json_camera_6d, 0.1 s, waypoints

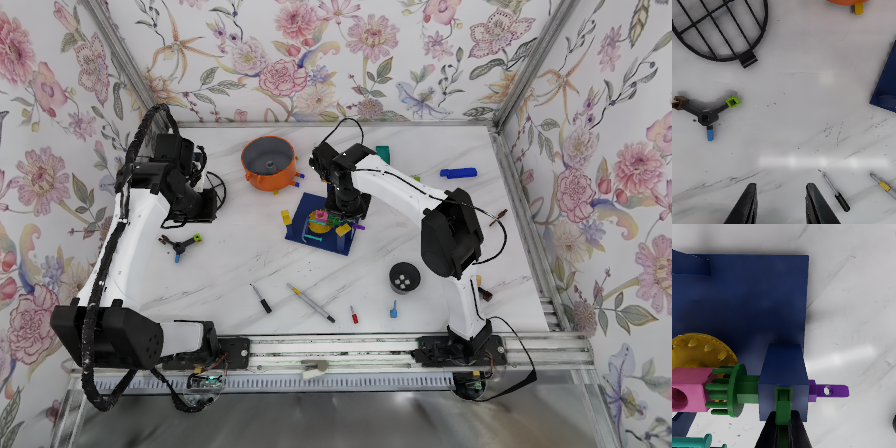R 31 -19 931, 3 41 91, 96 25 -14, 7. L -300 -22 810, -2 21 98, 100 -1 2, 31. Camera 903, 0 -50 -87
{"right": {"position": [0.031, -0.019, 0.931], "rotation": [0.282, -0.879, 0.384, 0.959, 0.247, -0.139], "gripper": 0.007}, "left": {"position": [-0.300, -0.022, 0.810], "rotation": [-0.012, -0.978, 0.206, 1.000, -0.008, 0.018], "gripper": 0.031}}

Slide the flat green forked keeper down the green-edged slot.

{"right": {"position": [0.031, -0.020, 0.929], "rotation": [0.275, -0.878, 0.393, 0.961, 0.241, -0.134], "gripper": 0.000}, "left": {"position": [-0.300, -0.023, 0.810], "rotation": [-0.006, -0.978, 0.210, 1.000, -0.003, 0.015], "gripper": 0.030}}
